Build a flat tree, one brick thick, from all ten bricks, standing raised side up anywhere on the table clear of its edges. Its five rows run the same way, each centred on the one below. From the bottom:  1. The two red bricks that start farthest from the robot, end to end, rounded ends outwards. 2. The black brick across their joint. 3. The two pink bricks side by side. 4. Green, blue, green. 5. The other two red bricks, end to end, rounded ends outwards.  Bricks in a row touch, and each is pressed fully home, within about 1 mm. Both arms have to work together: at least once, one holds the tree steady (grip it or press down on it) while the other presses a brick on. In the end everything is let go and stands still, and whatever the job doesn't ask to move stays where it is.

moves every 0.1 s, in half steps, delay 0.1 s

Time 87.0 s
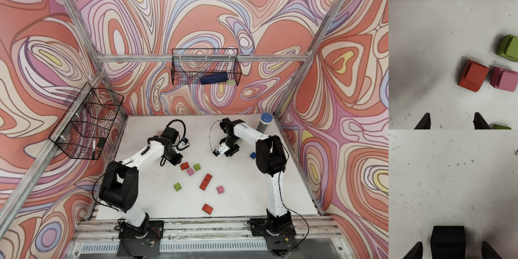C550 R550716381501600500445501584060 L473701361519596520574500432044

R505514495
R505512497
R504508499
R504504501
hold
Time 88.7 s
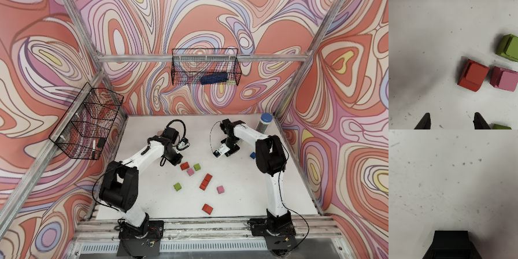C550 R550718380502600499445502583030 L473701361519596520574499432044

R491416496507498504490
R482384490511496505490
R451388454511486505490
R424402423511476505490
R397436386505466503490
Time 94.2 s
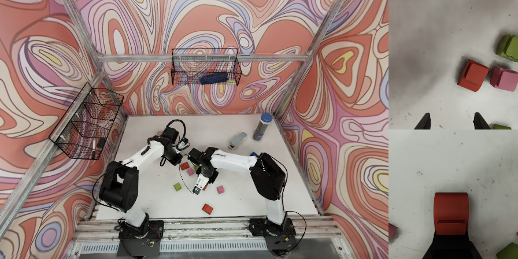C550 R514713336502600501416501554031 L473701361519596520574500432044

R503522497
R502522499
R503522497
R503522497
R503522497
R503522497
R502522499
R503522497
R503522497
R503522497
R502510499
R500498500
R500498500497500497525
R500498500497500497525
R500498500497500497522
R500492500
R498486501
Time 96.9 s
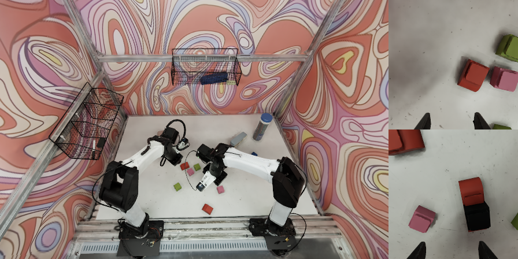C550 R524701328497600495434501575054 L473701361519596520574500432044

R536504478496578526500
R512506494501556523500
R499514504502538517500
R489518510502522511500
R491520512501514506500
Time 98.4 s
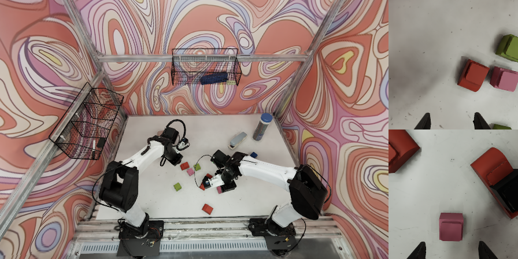C550 R531706324485599494470502595054 L473701361519596520574500432044

hold
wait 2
R504510499
R509522498502502500500
R511542498
R508554502502504500500
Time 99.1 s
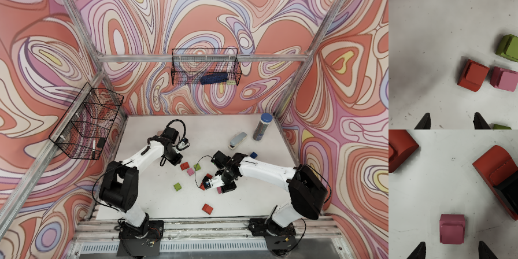C550 R532709323486599493471502596054 L473701361519596520574500432044

R500546508
R495540511
R493530511
R494522507
R497516505
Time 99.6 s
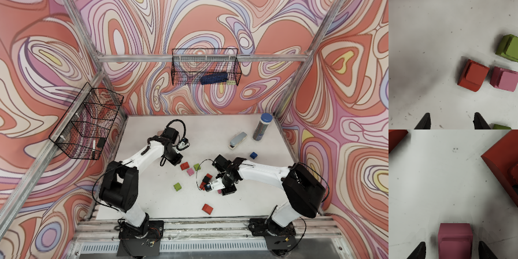C550 R533716323485599494472501596054 L473701361519596520574500432044

R499512504
R502510500
R502510499
R504510499
R502510499
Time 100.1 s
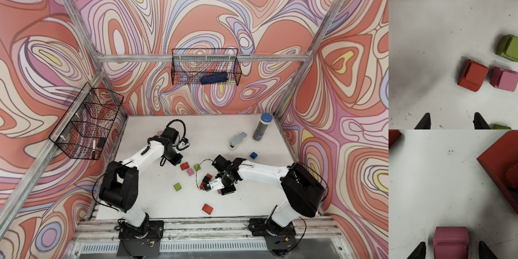C550 R533717323484599495472500596054 L473701361519596520574500432044

R502506499
hold
hold
hold
R502500500500500500460
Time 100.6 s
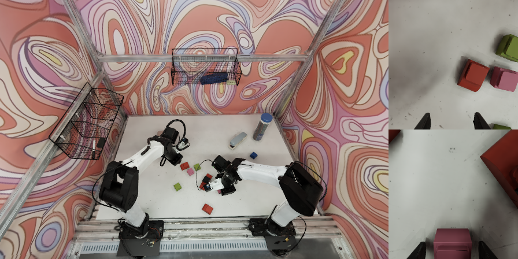C550 R533718323485599494472501596054 L473701361519596520574500432044

R501500502500500500460
R500500500500500500463
R500500500500500500470
R500500500500500500469
R500500500500500500469
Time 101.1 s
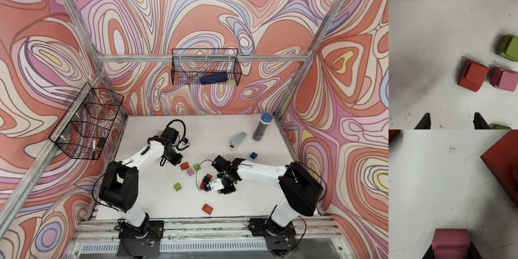C550 R533718323485599494472501596031 L473701361519596520574500432044

R500480502502500500490
R497462503503500503490
R492434508503492503490
R482406514505484503490
R453406534503454503490
R435420542500424500490
R428446543497406495490
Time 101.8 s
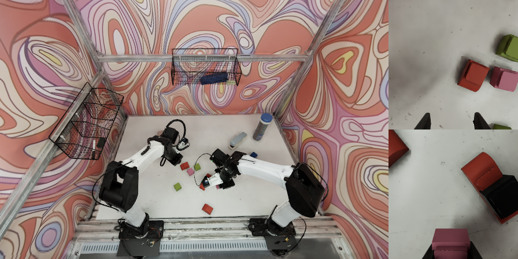C550 R528706328483598496463498593031 L473701361519596520574500432044

R435466534493398494490
R453478516491408494490
R466484506493420496490
R487500493493446496490
R501512488493466496490
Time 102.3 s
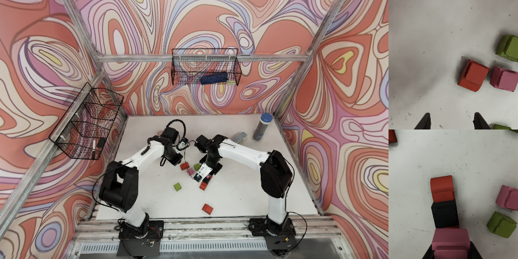C550 R515701340489599490423498564031 L473701361519596520574500432044

R506514485492480498490
R505510489494488499490
R505508489494492499490
R503506488494494499490
R501506488494496499490
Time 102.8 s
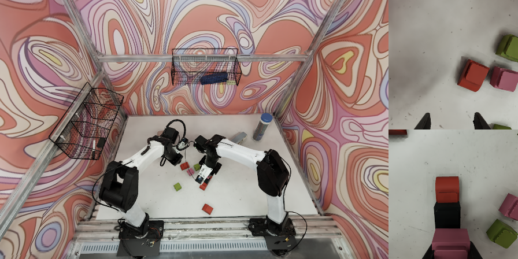C550 R515703339491599488417500556031 L473701361519596520574500432044

R501506488494496499490
R502506490494496499490
R502504490494496499490
R502502490
R502500492
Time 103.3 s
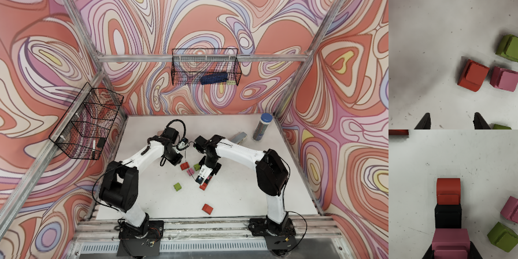C550 R515704339492599486416501555031 L473701361519596520574500432044

R503498495
hold
hold
hold
hold
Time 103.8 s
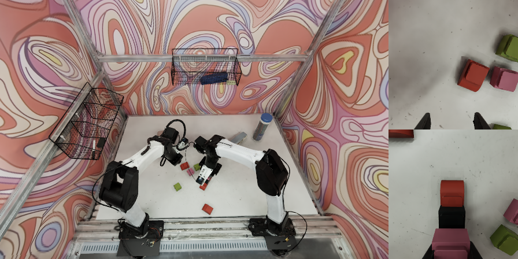C550 R516704338492599484416502554031 L473701361519596520574500432044

hold
R499500504501502502490
R500502508503500503490
R502504511505500505490
R501504513507500506490
R497504512505500505490
R495498513505502505490
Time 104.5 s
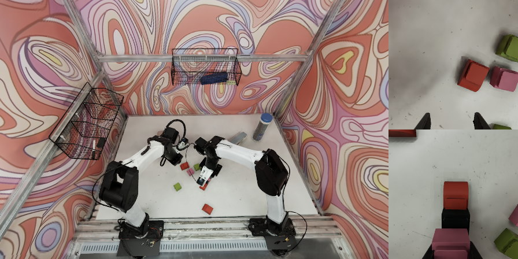C550 R517706337493598484415503553031 L473701361519596520574500432044

R495498513505502505490
R495500511
R495502511503502503490
R498506510
R498508510502502500490
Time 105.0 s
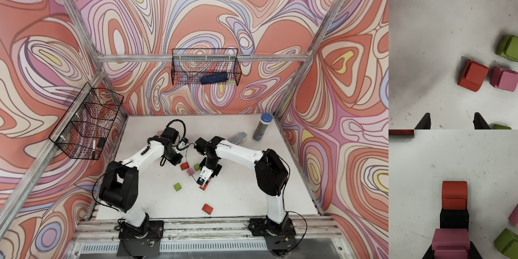C550 R516706338493598484415502553031 L473701361519596520574500432044

R498512508
R500510508
R500508508
R498506508
R498506508
R498506508
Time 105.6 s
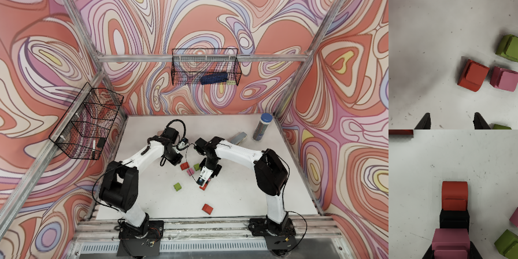C550 R516707338493598484415502553031 L473701361519596520574500432044

R500504508
R501504506
R501504506
hold
hold
